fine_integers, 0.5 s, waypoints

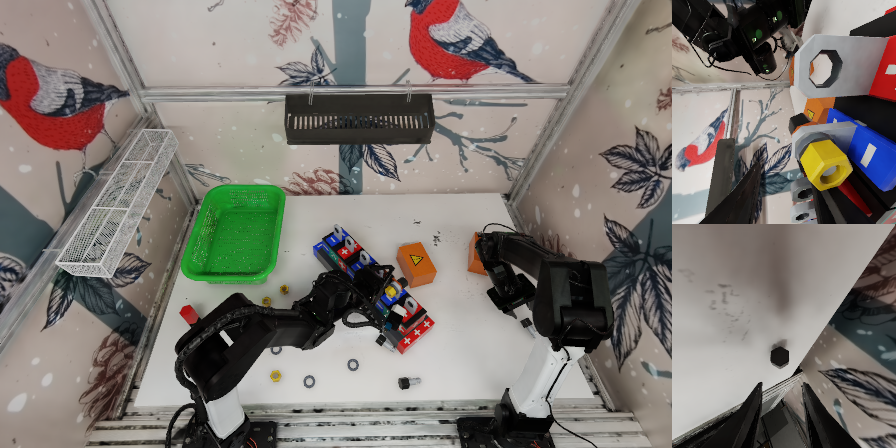R 272 -423 59, -29 -56 -78, 25 -83 50, 36. L 323 -62 160, 58 -79 -17, -9 15 -99, 47. Camera -111 72 887, 64 -1 -77, -2 -100 0
27168,-42276,5899,25174,2196,-4764,3640,32278,-6222,16032,-6481,20304,-17036,4661

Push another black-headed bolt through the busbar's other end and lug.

27157,-42276,5896,25173,2211,-4771,3568,32023,-6015,13470,-6964,21345,-16028,5359
